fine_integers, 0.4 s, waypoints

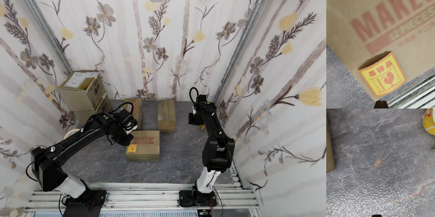R 402 -310 166, 28 6 -96, -8 -99 -9, 0. L 234 91 187, 3 -22 -97, -48 -86 18, 0. Camera -111 -86 883, 67 -2 -75, 0 -100 3
40173,-31006,16608,-30302,1379,-4267,0,23437,9083,18664,28438,-7150,1299,0

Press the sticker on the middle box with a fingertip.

35356,-24446,17096,-29910,1199,-4075,0,23385,8239,18578,28587,-10089,1724,0
